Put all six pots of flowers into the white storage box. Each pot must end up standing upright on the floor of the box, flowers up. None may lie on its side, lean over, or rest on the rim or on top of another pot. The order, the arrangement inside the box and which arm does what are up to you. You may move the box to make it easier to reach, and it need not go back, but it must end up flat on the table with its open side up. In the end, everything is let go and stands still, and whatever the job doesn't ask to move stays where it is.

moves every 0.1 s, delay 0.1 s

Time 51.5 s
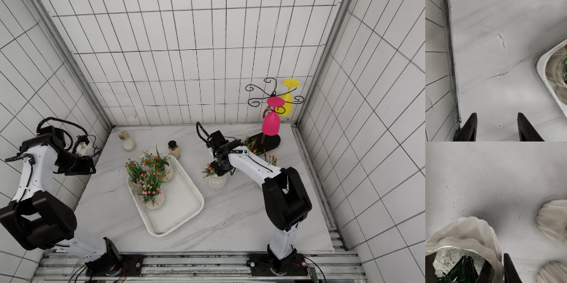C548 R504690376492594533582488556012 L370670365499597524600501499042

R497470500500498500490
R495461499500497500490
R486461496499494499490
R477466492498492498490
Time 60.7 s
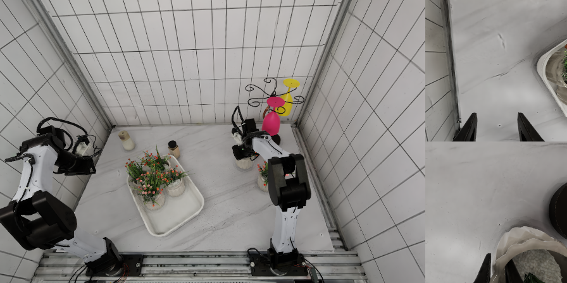C548 R522697399470589534589514542014 L370670365499597524600501499042

R499475507506500501490
R499475508507500501490
R499476508507500501490
R499480506506500501490
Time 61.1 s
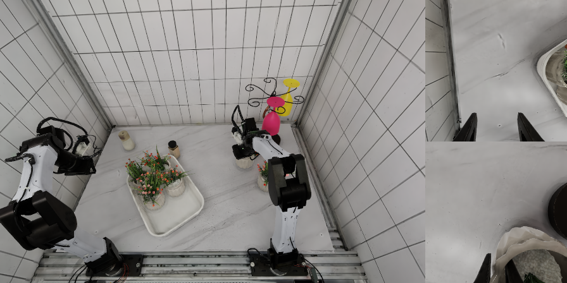C548 R522694400470588536589513543014 L370670365499597524600501499042

R499485504504500500490
R499494502
R500501501
R502504499
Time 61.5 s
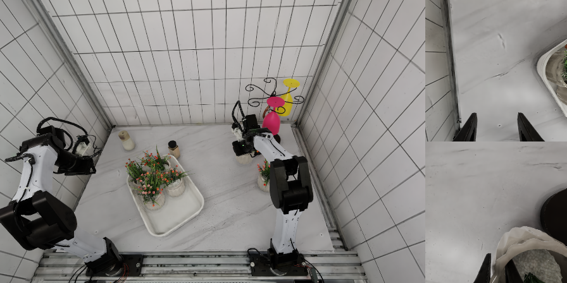C548 R522690401469586540589512543014 L370670365499597524600501499042

R502504499
R501504499
R501504499
R501504499
R501503499
R500503499
R500503499
R500503499
R500493499
R500484499
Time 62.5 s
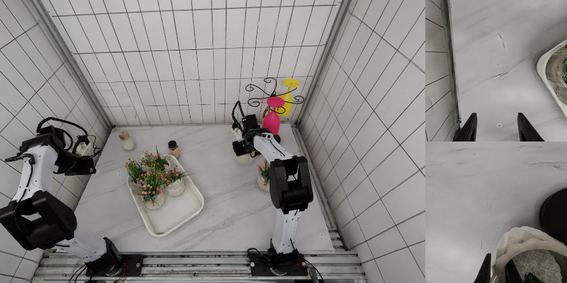C548 R522690401470587539590512543014 L370670365499597524600501499042

R496470497500499500490
R492458495501497501490
R481456483501495501490
R469458470501492500490
